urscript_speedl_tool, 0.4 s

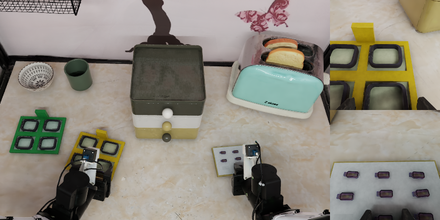R 240 844 340, -8 58 81, 99 0 10, 33. L -175 831 327, 20 52 83, 97 0 -24, 62. Camera 867, 1 84 54, 100 -2 0

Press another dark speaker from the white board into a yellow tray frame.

speedl(in_tool([-0.002, -0.001, -0.003, 0.00, -0.01, 0.00]), a=5) # right
rq_move(165) # right
speedl(in_tool([0.019, -0.101, -0.007, 0.01, -0.02, 0.00]), a=5) # left
rq_move(86) # left
